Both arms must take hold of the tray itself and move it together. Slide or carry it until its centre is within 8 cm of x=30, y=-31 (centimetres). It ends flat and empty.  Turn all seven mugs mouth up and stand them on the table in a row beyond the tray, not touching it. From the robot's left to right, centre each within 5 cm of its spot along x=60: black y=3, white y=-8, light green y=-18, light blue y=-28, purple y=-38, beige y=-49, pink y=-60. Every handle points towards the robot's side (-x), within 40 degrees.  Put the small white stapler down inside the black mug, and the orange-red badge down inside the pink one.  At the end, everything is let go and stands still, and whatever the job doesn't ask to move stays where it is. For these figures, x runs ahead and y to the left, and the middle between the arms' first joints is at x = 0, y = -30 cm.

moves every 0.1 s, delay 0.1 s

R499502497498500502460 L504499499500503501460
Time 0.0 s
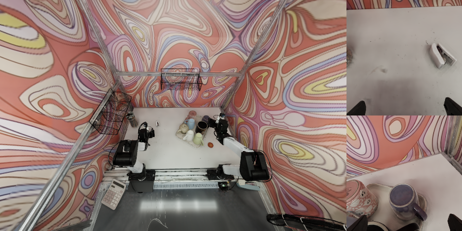C551 R598682380509534594597520483092 L442713371494548587600502506093

R499505495495500503460 L507499498500505503460
R497509488489499508460 L515498496499512506460
R496510483485498512477 L522496494499518509477
R495508479483498515487 L530494493499523511486
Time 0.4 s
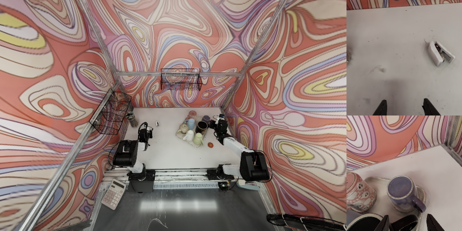C551 R597686378508542590596521482038 L444713370497549587600505501038

R495506478482499516500 L534494491498526512500
R494511476479499517500 L535496490497527513500
R492514474477498518500 L535497490497528514500
R492515473477498519500 L536496491498528514500
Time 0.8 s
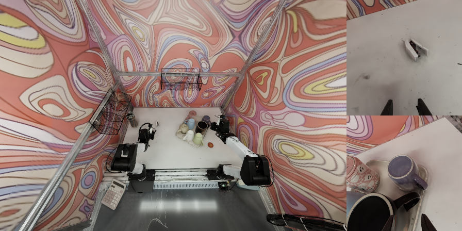C551 R596690372500559581593530478031 L452711367511551585596515478030

R491516472477498519500 L536494493498528514500
R490516471476497519500 L536490495500528513500
R489517471476497519500 L535488496500528513500
R489518471475497519500 L535490494500528513500
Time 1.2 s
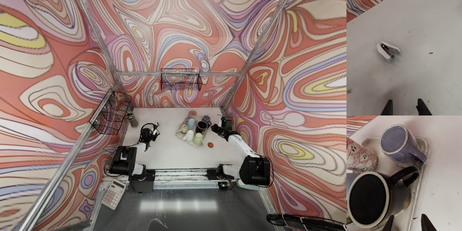C551 R595694364488574566587539471031 L462711365525556579585526454030

R488519470475497519500 L535490493499529513500
R488518469475497519500 L535491492499529513500
R488516469476497519500 L535491491499528512500
R488513471477497518500 L535492490498528512500
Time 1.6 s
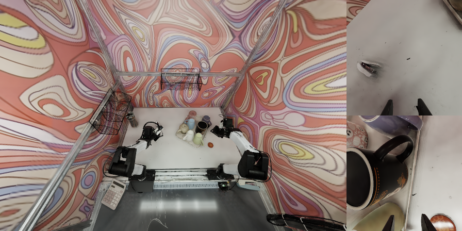C551 R594701357475584547581545462031 L472709363537562569566535433030

R488511472479497517500 L534493489498528512500
R489506479485496513500 L533494489497528512500
R490502483489497510500 L533497487497528513500
R492498489494497507500 L532500486496528513500
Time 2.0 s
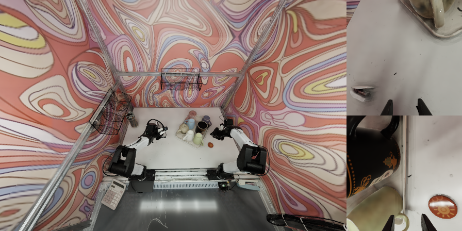C551 R593705351464588532575547454031 L480706361545566560545541421030

R494496494496498505500 L532500485495528513500
R495496496497498504500 L531500485495528513500
R496496497498498503500 L531499485495528512500
R496496496498498503500 L530500483495528512500
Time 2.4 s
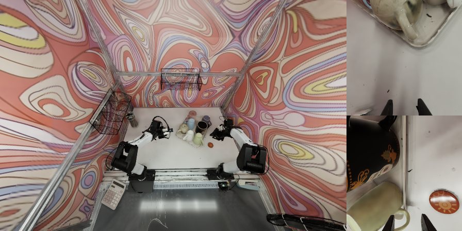C551 R592706349461588528574548453031 L491705359550575544514544411030

R497497496498499503500 L529500483495527512500
R498499497 L529500482494527513500
L527500482494526512500
L518501485495520510500
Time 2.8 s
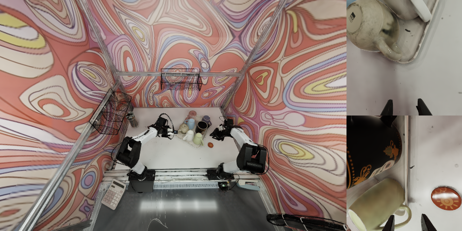C551 R591705348459587527573549453031 L501704357550581530485542410030

L513503485495517509500
L511503486495515508500
L512502488495514508500
L510501489496512507500
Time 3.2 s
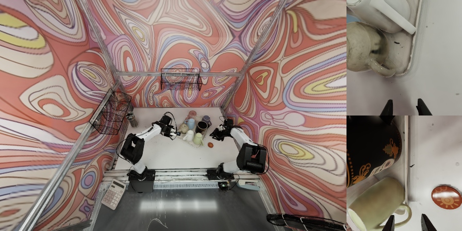C551 R591705348458587526573549453031 L507703354548586520467538414030

L506502490496509506500
L504502491497508506500
L505502492497508506500
L507501493497509506500
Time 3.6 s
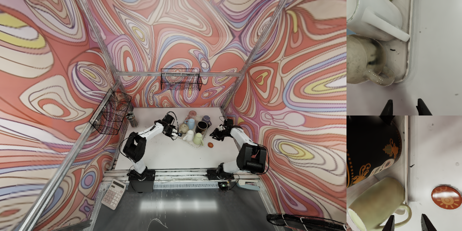C551 R591705348458587526573549453031 L509703353546588515458536417030

L508501493497509506500
L504502493497506505500
L501503493496504504500
L498503494496502503500
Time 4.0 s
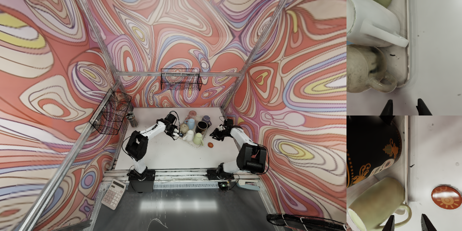C551 R591705348458587526573549453031 L512703352544589512451534420030

L499502495497502502500
L499502496497501502500
L499502496497501502500
L500502497
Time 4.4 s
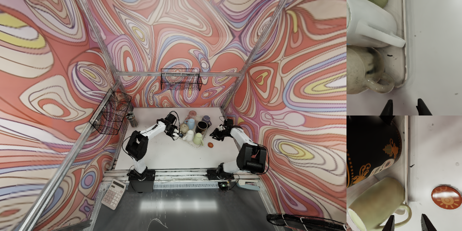C551 R591705348458587526573549453031 L512703352543590510450533420030

L500501497
L500500498
hold
hold
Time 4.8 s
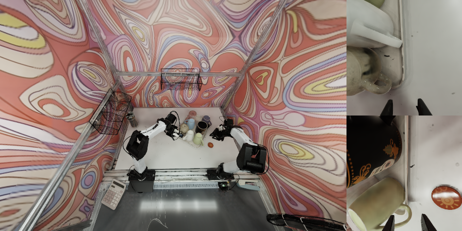C551 R591705348458587526573549453031 L511703351541591508449530419030

hold
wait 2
R498505502 L503503500
R496509503 L506505500
R490521507 L512515501501500499500
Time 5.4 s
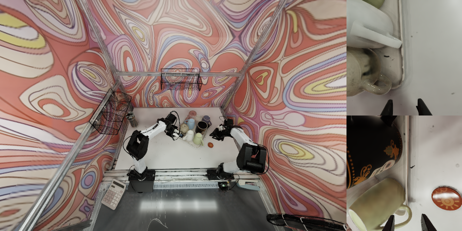C551 R591705349458587527573550453031 L512704351541591508449530420030

R486533508 L516523503
R480543507 L519533505
R481545508 L517540504
R488532508 L511532504
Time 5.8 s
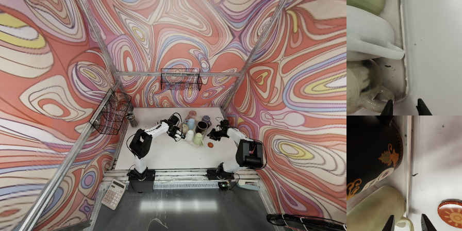C551 R587712351457587526573550453031 L517708351542590507447531421030

R491524509 L509528505501497499500
R493520507 L509523506501497498500
R492521503 L508524504501497499500
R493521499 L507524502
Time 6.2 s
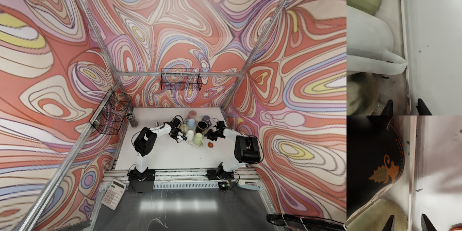C551 R583720355457586527573551454031 L521718352543590507447531421030

R495516498 L505520500
R496512497 L503517501
R497511495 L501515501
R497511493 L500515500
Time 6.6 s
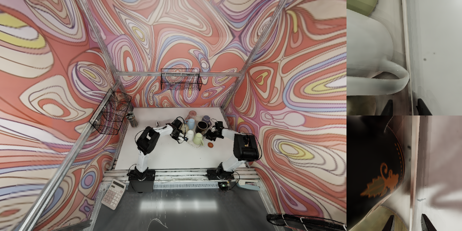C551 R582723357458586528573551454031 L524722353543590508447532421030

R497512492497500499500 L500514499
R497511491497500499500 L499512498
R497510491497500499500 L497510498
R497509491497500499500 L496508498
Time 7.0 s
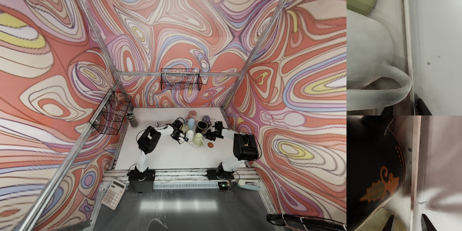C551 R582723357458586529572551454031 L525724353543590508447532421030

R498509491497500499500 L495508498
R497510493497500499484 L495509498499498501484
R497510497498500499484 L496509498499498501484
R498507500499500500492 L497508498499498501491
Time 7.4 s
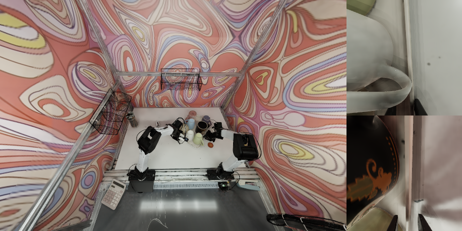C551 R581726355458587527573550453019 L525725353543590508448532421019

R499504501 L499504501
L499502501
R500500500500500500485 L499502500500499500486
R500500499500500500485 L498502500500499500486
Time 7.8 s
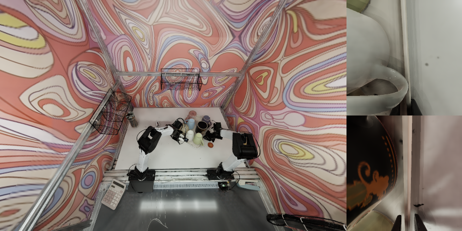C551 R581727356458587526573549453010 L524727353542590508448531420010

L500500502501499499495
L500500502501499499495
L500500502501499499495
L500500502
L500500502
L500500502
L500500502
L500500502
L500500502
L500500502
L500500502
L500500502
L500500502
L500500502
L500500502
L500500502
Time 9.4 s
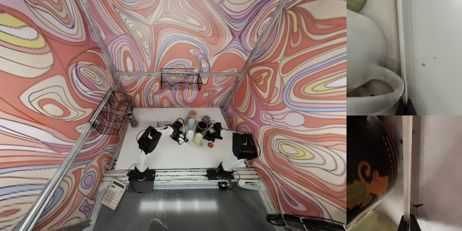C551 R581727356459587527573549453005 L524727352542590507448530420006

R496490507504499502496 L505492505503500496495
R492480515508498504496 L509483508505500494495
R487469520513496506496 L511474507507499491495
R482459525517495508496 L513465507509498489495
R479460522516493508496 L510466501508497489495
R476460519516491508496 L508467494507496490495
R471461515516489508496 L505468486505493490495
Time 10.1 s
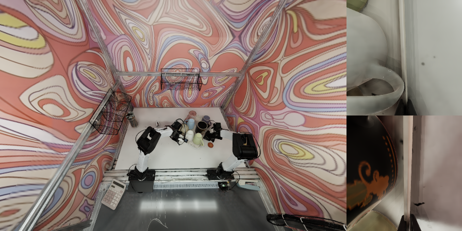C551 R580727355459587526574549453005 L523727352544589511450534420006

R468461513516487509496 L503469480504491491495
R464461511516485509496 L501469475503489490495
R462462511516484510496 L500470473502488490495
R458463510517482510496 L500471470501486489496
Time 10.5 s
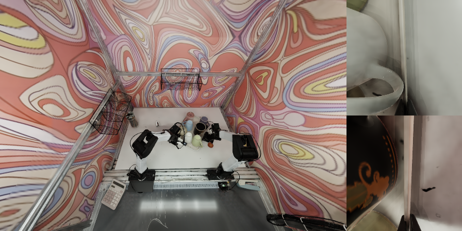C551 R576727351458588522577548458005 L519726344542589516456536418006

R456463510517481511496 L500471467500486489496
R454463509517481511496 L500472466500485488496
R453464509516481512496 L501472467500484488496
R452464510516481513496 L503473467500484487496
